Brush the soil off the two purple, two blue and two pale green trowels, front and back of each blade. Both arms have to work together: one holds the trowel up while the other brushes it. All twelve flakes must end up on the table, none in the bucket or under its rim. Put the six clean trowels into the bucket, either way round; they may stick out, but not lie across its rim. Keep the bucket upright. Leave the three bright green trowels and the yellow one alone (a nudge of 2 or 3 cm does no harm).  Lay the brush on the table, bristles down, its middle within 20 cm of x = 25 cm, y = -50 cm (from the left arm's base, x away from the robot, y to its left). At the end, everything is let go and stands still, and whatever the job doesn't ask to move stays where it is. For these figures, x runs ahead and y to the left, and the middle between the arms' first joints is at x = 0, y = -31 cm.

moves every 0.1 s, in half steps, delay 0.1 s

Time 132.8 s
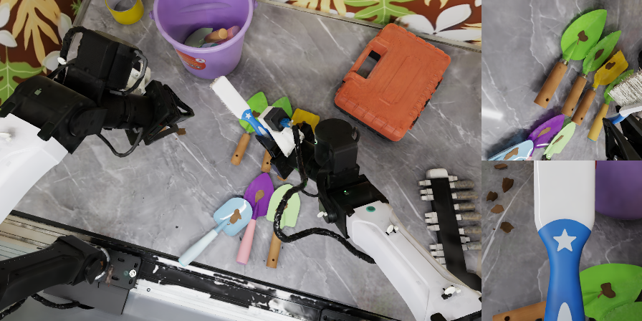C577 R509660302434549558567502574022 L472643301552583521574444536045

L496516464531522509500
L496512459534524508500
L497516460538526507500
L497516466532522507500
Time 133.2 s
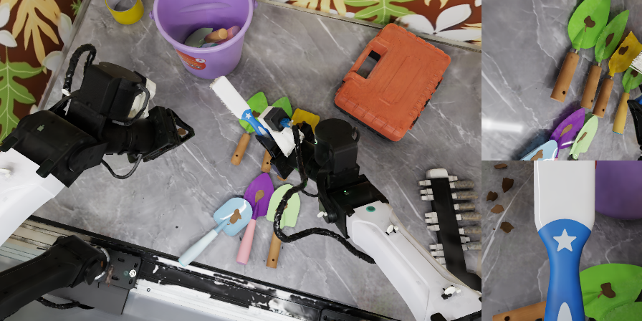C577 R509660302434549558567502574022 L471648293552582525581444519045

L497516462534524508500
L499518462538526507500
L497518466532520507500
L496516464534522508500
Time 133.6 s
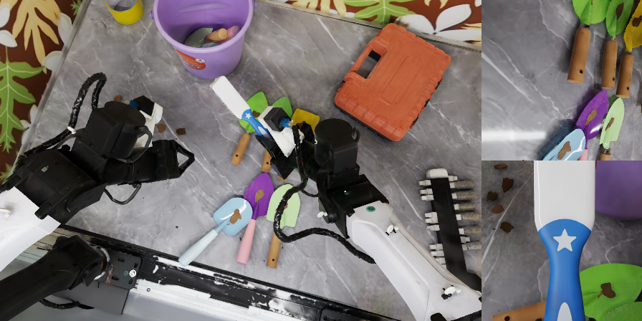C577 R509660302434549558567502574022 L471653283552581527584446500045

L499518462537524509500
L499516467532520507500
L496518464534520508500
L496520464537520509500
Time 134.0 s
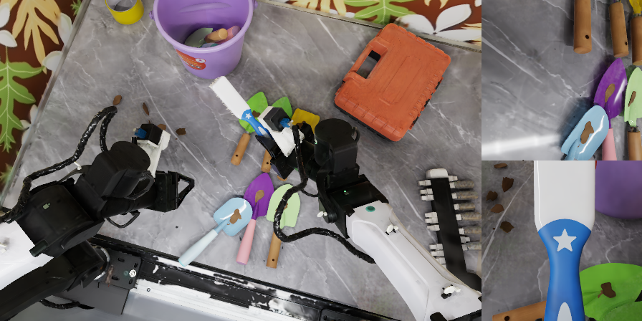C577 R509660302434549558567502574022 L470658274552580530585452481045

L497518471531518509500
L495518465531518509500
L495518465535518508500
L495516470530516506500
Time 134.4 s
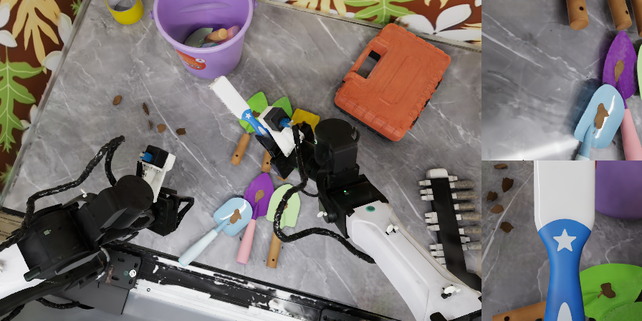C577 R509660302434549558567502574022 L470663265553578533584460463045

L494516467532516507500
L492516466535514508500
L493526445538522512500
L490524446540520513500
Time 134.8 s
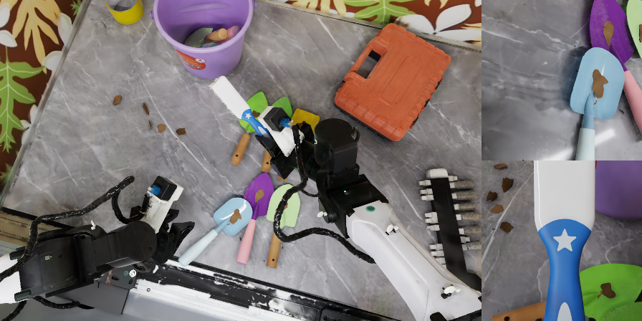C577 R509660302434549558567502574022 L470666254556575534576470442045

L486514481532504507500
L485510489530498506500
L485510494528496505500
L487512479527504507500
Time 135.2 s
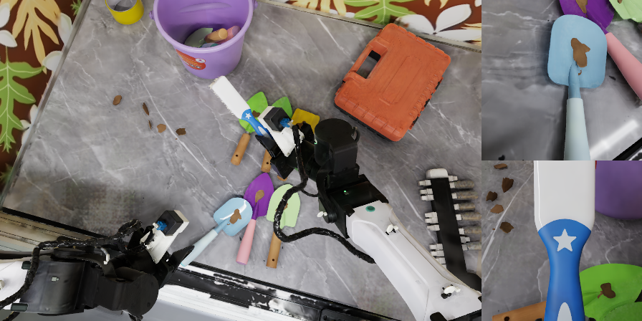C577 R509660302434549558567502574022 L470669245558573537568482429045

L487508495522498505500
L488502503520494504500
L490500502518494503500
L492500499518498503500
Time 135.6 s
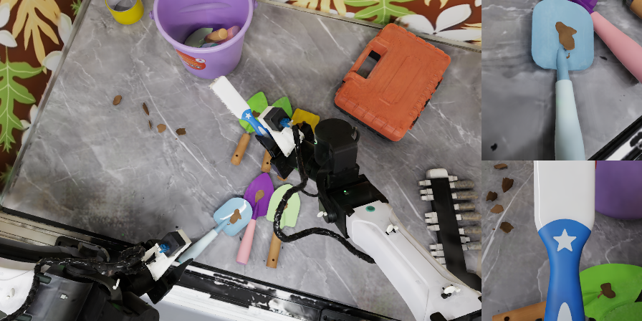C577 R509660302434549558567502574022 L469671240557572539563492423045

L496494498515498500500
L498488499514498497500
L500486500514498497500
L501486498514498497500
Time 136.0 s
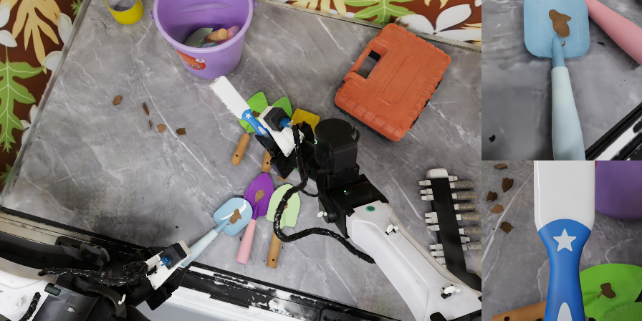C577 R509660302434549558567502574022 L468673237556572541560499420045

L502484501512498497500
L502482505509496495500
L502482510507494494500
L503482512507494494500
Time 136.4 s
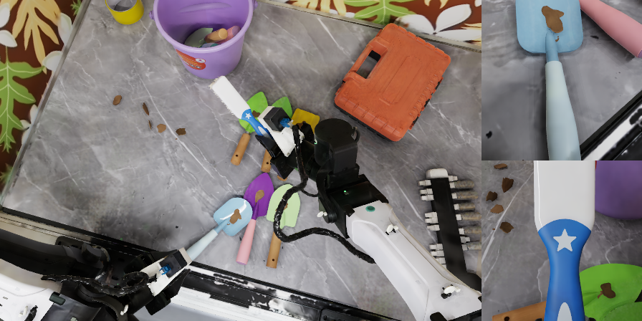C577 R509660302434549558567502574022 L468673236556571542558502419045

L504482510507494494500
L504484510506494496500
L504484510506494496500
L502486510504496495500
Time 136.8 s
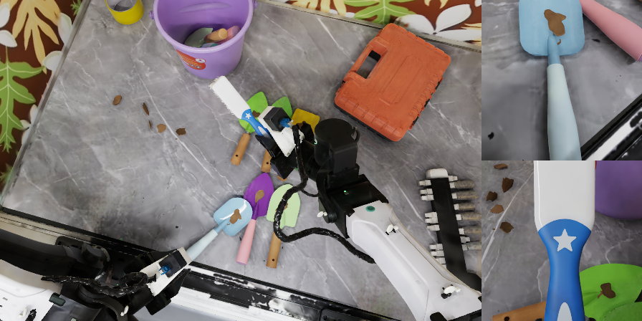C577 R509660302434549558567502574022 L468672236556570543559502419045

L501492509
L500496506
hold
hold
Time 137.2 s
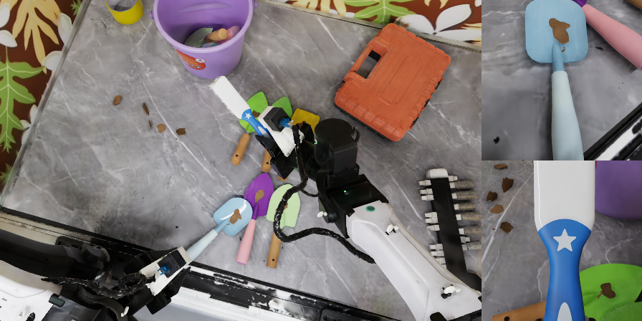C577 R509660302434549558567502574022 L468671237557569545560503420045

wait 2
L506520500500494500500
L513538501500486500500
L516552504500484500500
L515558506498486499500
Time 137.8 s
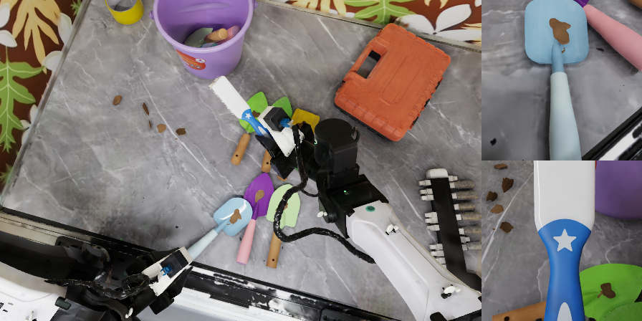C577 R509660302434549558567502574022 L470674237554569548562505422045

L511544505496490494500
L514532502493494491500
L513530501495496491500
L507530503
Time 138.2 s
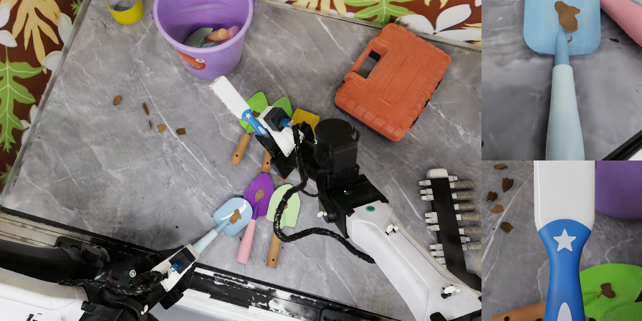C577 R509660302434549558567502574022 L471680238552569551566505425045

L506528502
L506524502
L503522503
L500522504
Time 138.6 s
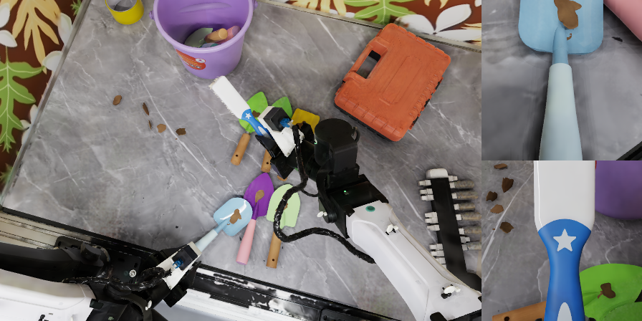C577 R509660302434549558567502574022 L472684238552569551568503426045

L498524504
L498522504
L497516503
L497510503
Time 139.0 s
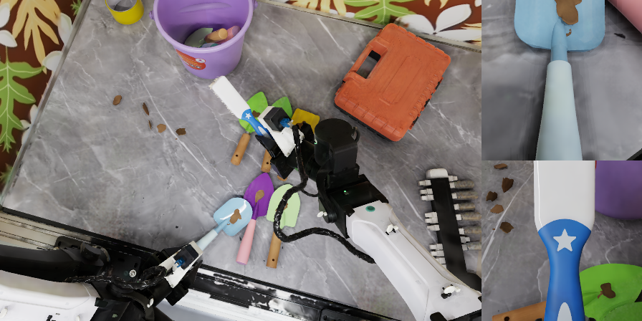C577 R509660302434549558567502574022 L472686238552568551568503426045

L495510502
L494510504
L494510504
L494510504
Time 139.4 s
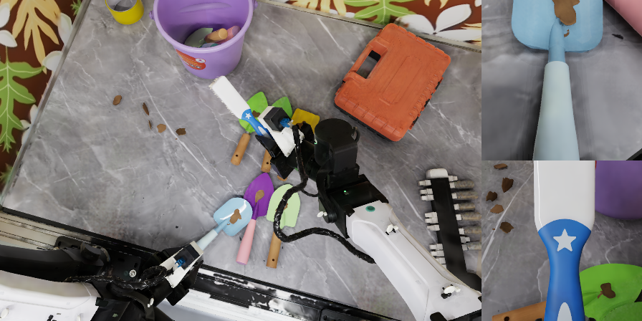C577 R509660302434549558567502574022 L473686238553568550567502426045

L496506500
L498504499
hold
hold
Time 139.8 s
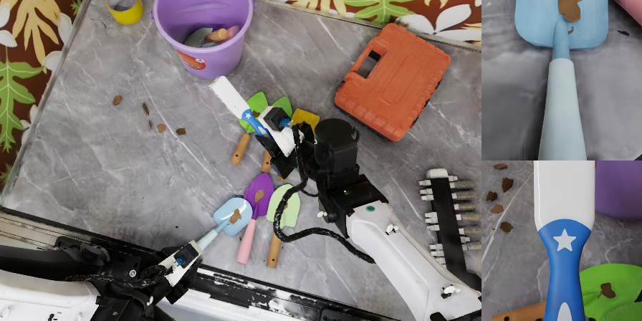C577 R509660302434549558567502574022 L472687239553568551567503426045

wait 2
L498502499499502502460
L498502499499502502460
L498502499499500502474
L498502499499500502477
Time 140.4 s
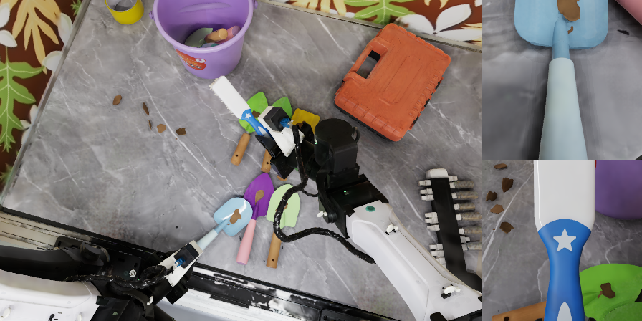C577 R509660302434549558567502574022 L472687239553568551567504426024

L498502499499500502477
L498500499499500502476
R486494503501492498490 L495490496
R469486506503484497490 L492480492
R458484506503478497490 L494450493
R452488499502474496490 L500422496
